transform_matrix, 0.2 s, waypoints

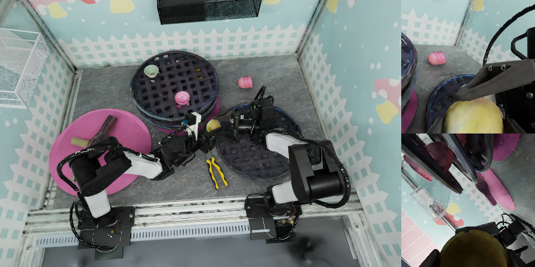R 278 -115 144, 22 95 -22, -65 -3 -76, 64. L 271 -101 149, 65 -76 -6, -70 -62 36, 56. Camera -139 -50 899, 46 -1 -89, -6 -100 -2
right matrix: 0.727 -0.651 0.218 0.278 -0.310 -0.028 0.950 -0.115 -0.613 -0.758 -0.222 0.144; gripper: 0.064
left matrix: 0.308 -0.697 0.647 0.271 0.191 -0.621 -0.760 -0.101 0.932 0.358 -0.058 0.149; gripper: 0.056

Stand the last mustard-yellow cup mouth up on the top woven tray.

right matrix: 0.726 -0.652 0.219 0.278 -0.311 -0.026 0.950 -0.115 -0.614 -0.758 -0.222 0.142; gripper: 0.049
left matrix: 0.307 -0.699 0.646 0.270 0.190 -0.620 -0.761 -0.101 0.932 0.357 -0.058 0.149; gripper: 0.045
